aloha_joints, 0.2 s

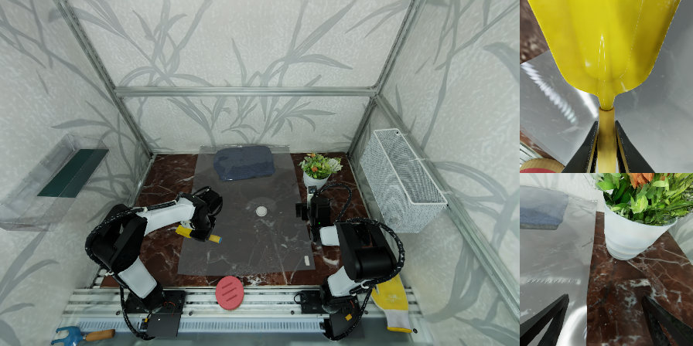R joints 6 90 23 36 8 -3, 376 -285 65, 86 -4 -52, 3 -99 11, 95. L joints -32 99 57 -49 -2 -103, 236 160 31, -1 3 -100, 94 -33 -2, 22. Camera -129 -69 883, 64 1 -77, 0 -100 -1
[-0.551, 1.719, 0.997, -0.859, -0.043, -1.797, 0.23, 0.112, 1.566, 0.404, 0.625, 0.134, -0.060, 1.00]

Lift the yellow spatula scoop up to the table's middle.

[-0.553, 1.686, 1.034, -0.907, -0.045, -1.797, 0.00, 0.112, 1.566, 0.404, 0.625, 0.134, -0.060, 1.00]
